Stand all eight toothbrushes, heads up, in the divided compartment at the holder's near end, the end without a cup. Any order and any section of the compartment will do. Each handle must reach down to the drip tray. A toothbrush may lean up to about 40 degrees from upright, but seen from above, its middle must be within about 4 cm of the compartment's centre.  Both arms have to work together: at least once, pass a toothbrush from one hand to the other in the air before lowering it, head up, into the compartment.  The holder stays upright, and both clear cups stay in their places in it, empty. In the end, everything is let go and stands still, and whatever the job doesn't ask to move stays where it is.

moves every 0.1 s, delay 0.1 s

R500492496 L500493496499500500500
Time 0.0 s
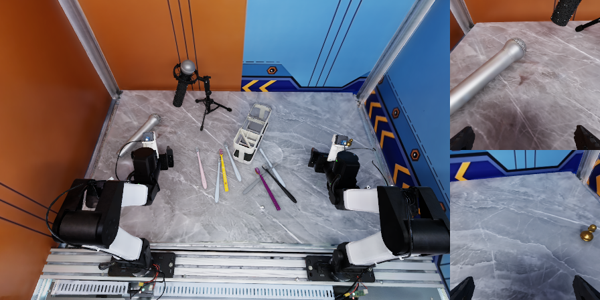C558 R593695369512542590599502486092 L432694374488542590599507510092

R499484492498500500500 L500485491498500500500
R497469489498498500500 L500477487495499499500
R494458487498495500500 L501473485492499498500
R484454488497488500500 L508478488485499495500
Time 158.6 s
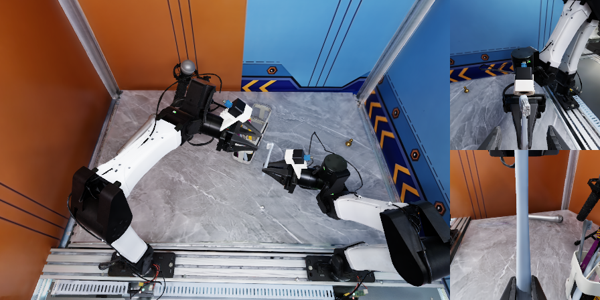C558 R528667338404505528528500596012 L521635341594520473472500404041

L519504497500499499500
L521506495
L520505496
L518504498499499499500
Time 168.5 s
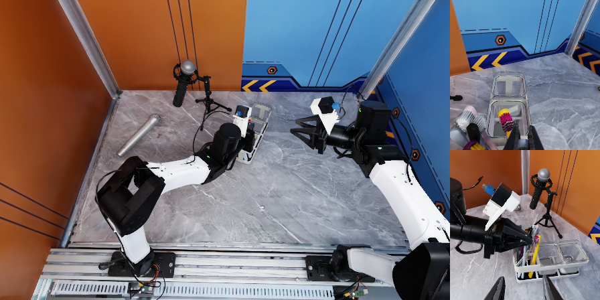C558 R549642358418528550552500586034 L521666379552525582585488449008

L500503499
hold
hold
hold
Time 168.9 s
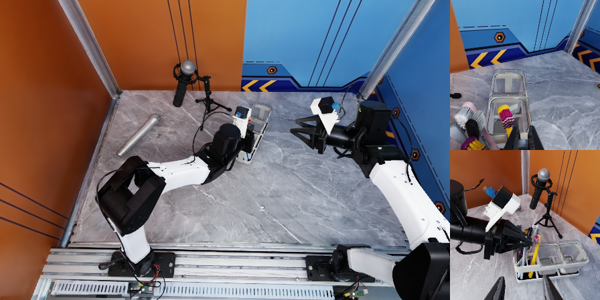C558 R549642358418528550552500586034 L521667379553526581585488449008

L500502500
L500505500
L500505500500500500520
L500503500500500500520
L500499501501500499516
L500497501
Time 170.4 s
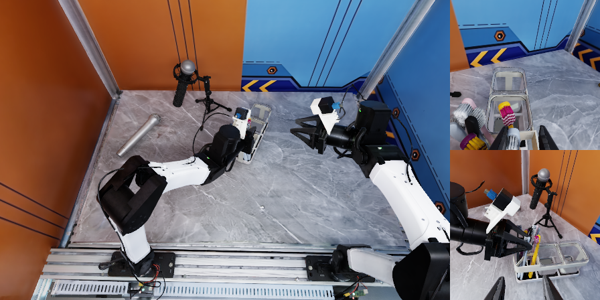C558 R549642358418528550552500586034 L520668379552527581585488449027

L483443476503499497500
L477449465503499497500
L472466455500500500500
L472488454497500503500
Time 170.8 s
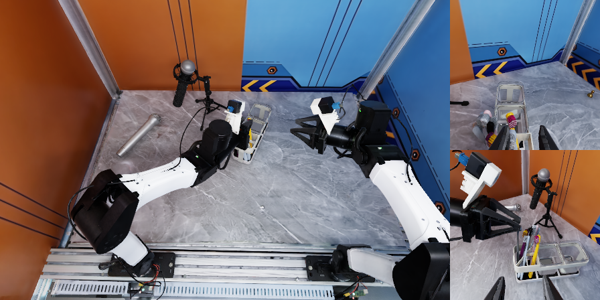C558 R549642358418528550552500586034 L514652372554520582584486448027

L476499456495500505500
L483504468496499505500
L487506477496499504500
L491505487497498503500
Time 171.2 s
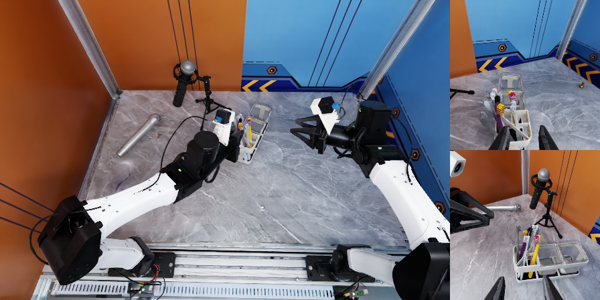C558 R549642358418528550552500586034 L508650360554523581584486447027

L494503492498498503500
L496499494
L496496495
L496496495
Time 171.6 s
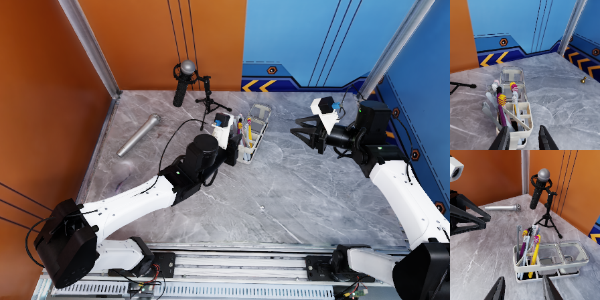C558 R549642358418528550552500586034 L507652359553526581585487448027

L497495495
L497495496
L498497498
hold
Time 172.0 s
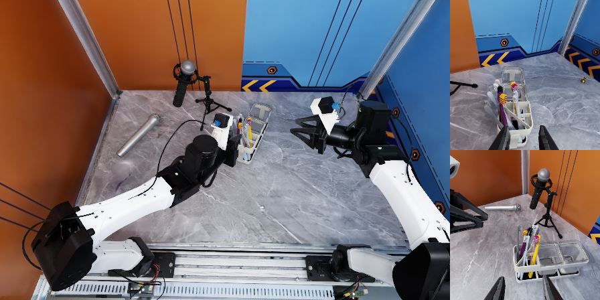C558 R549642358418528550552500586034 L506651358553526581585487449027

hold
hold
hold
L501498500
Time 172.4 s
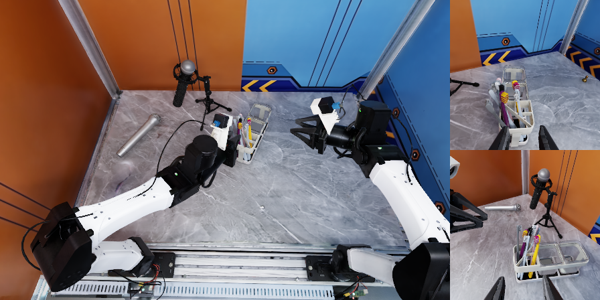C558 R549642358418528550552500586034 L506651358552527581585488449027

L501498500
L501498500
L501498500
L501498500
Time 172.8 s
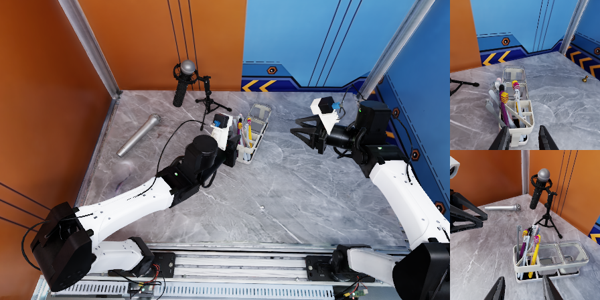C558 R549642358418528550552500586034 L506651358552527581585488449027

hold
hold
hold
hold
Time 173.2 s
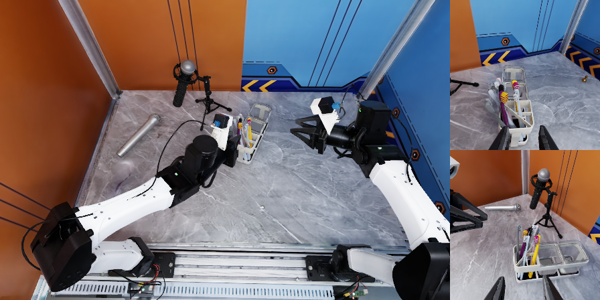C558 R549642358418528550552500586034 L506651358552527581585488449027

hold
hold
hold
hold
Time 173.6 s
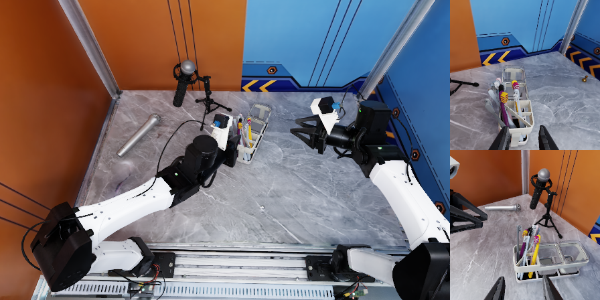C558 R549642358418528550552500586034 L506651358552527581585488449027

done
